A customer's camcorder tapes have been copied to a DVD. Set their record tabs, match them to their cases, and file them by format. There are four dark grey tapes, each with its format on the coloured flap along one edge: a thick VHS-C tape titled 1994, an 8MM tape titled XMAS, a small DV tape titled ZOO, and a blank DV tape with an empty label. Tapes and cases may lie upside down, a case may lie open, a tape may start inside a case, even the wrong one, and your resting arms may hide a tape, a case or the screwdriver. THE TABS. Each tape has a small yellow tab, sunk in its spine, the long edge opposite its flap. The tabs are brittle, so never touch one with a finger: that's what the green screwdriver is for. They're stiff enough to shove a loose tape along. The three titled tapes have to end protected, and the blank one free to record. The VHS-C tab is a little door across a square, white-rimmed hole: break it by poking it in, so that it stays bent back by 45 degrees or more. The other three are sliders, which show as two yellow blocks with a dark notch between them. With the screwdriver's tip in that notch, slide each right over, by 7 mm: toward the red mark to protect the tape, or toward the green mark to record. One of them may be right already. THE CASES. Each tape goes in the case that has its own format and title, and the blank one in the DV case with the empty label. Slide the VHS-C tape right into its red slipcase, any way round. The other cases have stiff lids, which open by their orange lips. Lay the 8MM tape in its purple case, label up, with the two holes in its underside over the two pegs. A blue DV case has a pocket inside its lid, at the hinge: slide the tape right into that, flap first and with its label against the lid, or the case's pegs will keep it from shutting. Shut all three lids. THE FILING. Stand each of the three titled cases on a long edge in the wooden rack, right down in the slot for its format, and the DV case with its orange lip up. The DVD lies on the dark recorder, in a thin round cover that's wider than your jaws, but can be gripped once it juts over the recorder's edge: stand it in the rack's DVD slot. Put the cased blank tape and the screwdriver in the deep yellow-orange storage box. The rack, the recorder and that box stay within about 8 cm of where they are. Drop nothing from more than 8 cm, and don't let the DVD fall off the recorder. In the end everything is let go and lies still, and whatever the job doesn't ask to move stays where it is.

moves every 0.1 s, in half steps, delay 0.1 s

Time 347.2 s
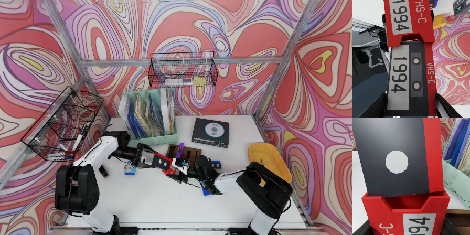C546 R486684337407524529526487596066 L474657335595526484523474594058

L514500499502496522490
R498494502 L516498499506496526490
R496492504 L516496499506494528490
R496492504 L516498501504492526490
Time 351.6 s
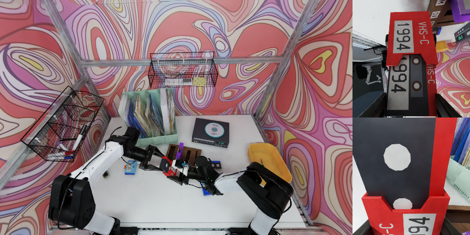C546 R487686336408527527525489596066 L482665334585551487525483595058

R493478509507502507490 L509518509506504503490
R495478508507502507490 L509518509506504503490
R495478508507502507490 L509518509506502501490
R495478508505502508490 L509516509506502501490
R495478506505502506490 L509516509504502502490
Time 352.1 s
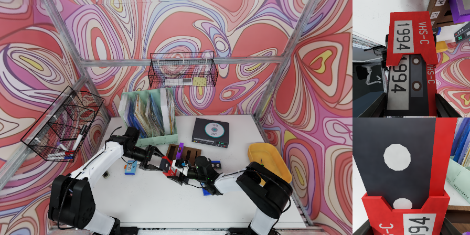C546 R487686336408527527525488596066 L482665334585551487525483595058

R495480506505502506490 L509518509
R495480506505502506490 L509518509
R495480506505502506490 L509518509
R497480506505502506490 L505512510
R497480506505502506490 L503506512500502502490
R495480506505502506490 L501502512
R496482504503502506490 L499498510496502502490
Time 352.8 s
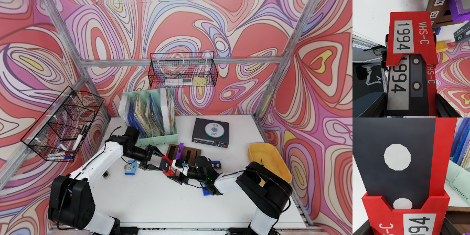C546 R486685336407525528526487596066 L481663335585551487525482595058

R496488502 L499498508494502501490
R498494502 L499500506492502501490
L501504506492504501490
L501508506492504501490
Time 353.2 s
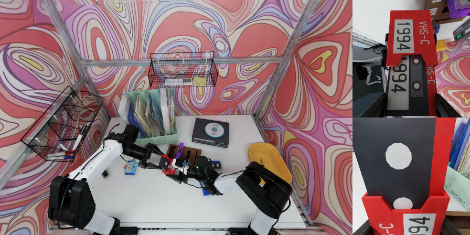C546 R486683337407522529526486596066 L481661335585552487525483595058

R502506500 L502510504492502501490
R504508498 L502512502492502499490
R504508498 L502514502494502499490
R502508498 L502514502494502499490
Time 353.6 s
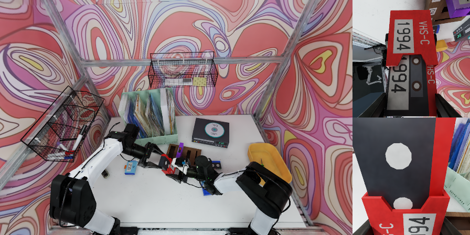C546 R486683337407522529527487595066 L481661335585552486526483595058

R502506498 L502512502494502501490
R502504498 L502508500
hold
R502502498
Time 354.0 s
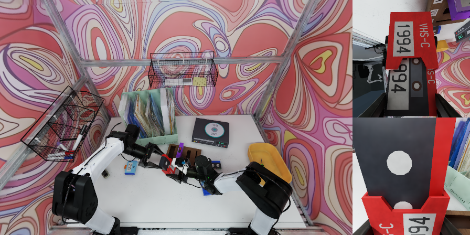C546 R486683337407523529527488595066 L481663336585551485527484595058

R502504498
R502504498
R502504498
R502504498
R502506498
R502506498
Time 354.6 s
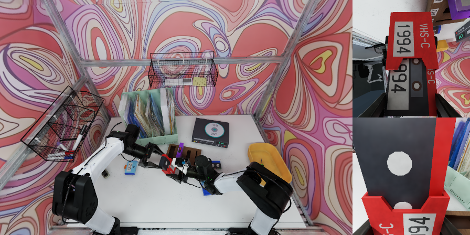C546 R486683337407523529527487595066 L481662336585551484527485595058

R502506498
R502506498
R502506498
R502506498
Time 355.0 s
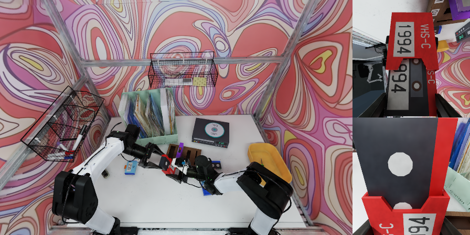C546 R486683337407523529526486595066 L481662336585551484527485595058

R502506498
R502506500
R502506500
R502506500
R502506500
R502506500 L502506502
R502506498 L506510503
R502504500 L508514505
R502504500 L509518507
R502504500 L509520509
R500504498 L511522509
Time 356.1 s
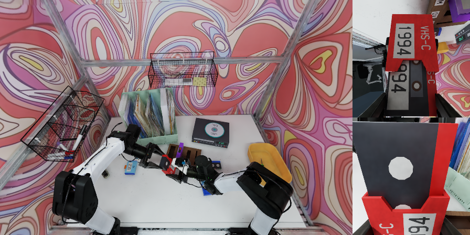C546 R486683337407523529527487596066 L482663336584552484526486595058

R500504498 L509520509
R500504498 L507518509
R500504498 L507514507
R500504498 L507512507
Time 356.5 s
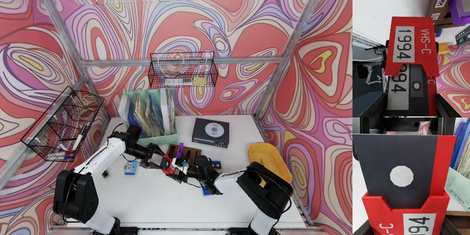C546 R486683337407523529527487596066 L482664336584553484526487596058

R500504498 L505512508
R500504498 L505510508
R500504498 L505508508
L505504506
L502500504
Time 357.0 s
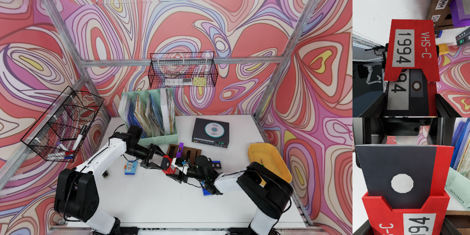C546 R486683337407523530527487595066 L483666336584552484527487595058

R500502496 L502496504
R500502496 L502494502
R500502496 L502494502
R498502496 L502494502
R498502496 L502496502
R500502496 L502496502
R500502496 L502496502
R498502496 L502496502
R498502496 L502496502
R498502496 L502496502
R500502496 L502496502
